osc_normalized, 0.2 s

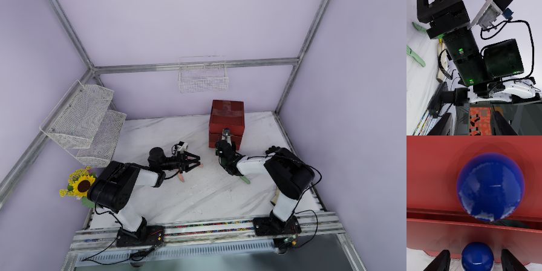R 410 -122 117, 92 -11 -38, -11 -99 2, 50. L 262 34 183, 2 -100 -1, 2 0 100, 38. Camera -126 19 847, 63 -3 -78, -7 -100 -2

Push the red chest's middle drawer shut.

[0.038, -0.010, 0.000, -0.005, 0.000, 0.002, -0.12, 0.000, 0.000, 0.000, 0.000, 0.000, 0.000, 0.17]
